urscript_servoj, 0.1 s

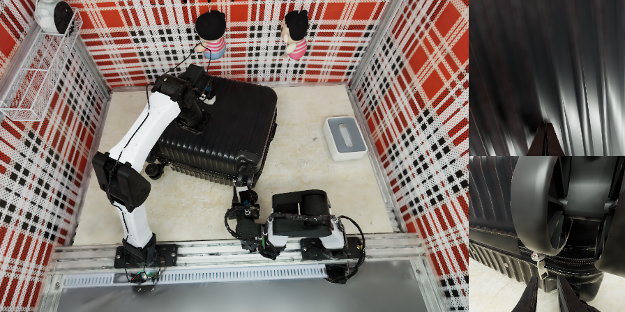R joints 86 117 27 81 76 10, 189 -7 93, 99 15 -6, 14 -99 -3, 23. L joints -29 107 114 -82 2 0, 345 110 232, 21 -14 -97, -49 -87 3, 0. Camera -166 17 930, 50 -1 -86, -4 -100 -1
servoj([1.4932, 2.0463, 0.4653, 1.4166, 1.3314, 0.1792]) # right
rq_move(191) # right
servoj([-0.5003, 1.8651, 1.9884, -1.4323, 0.0298, 0.0016]) # left
rq_move(255) # left

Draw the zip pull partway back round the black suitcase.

servoj([1.5027, 2.0649, 0.4629, 1.5644, 1.3243, 0.0172]) # right
rq_move(193) # right
servoj([-0.4998, 1.8984, 1.9514, -1.4883, 0.0132, -0.0019]) # left
